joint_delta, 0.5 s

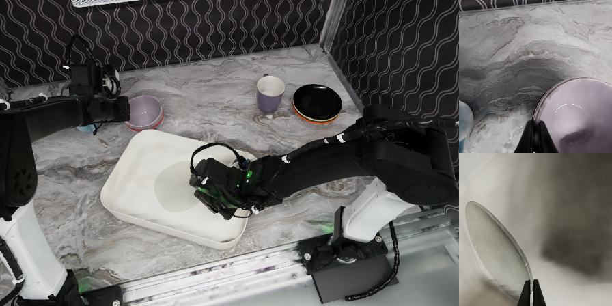R joints 62 89 39 -8 13 105, 192 -14 43, 43 37 -82, -58 -58 -57, 4. L joints -14 114 75 -9 5 -3, 498 170 81, 62 -24 -75, -25 -96 10, 8. Camera -128 1 723, 54 -13 -84, -23 -97 0

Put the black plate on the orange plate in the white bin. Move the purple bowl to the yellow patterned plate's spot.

R501538482614490485496 L500500500500500500492
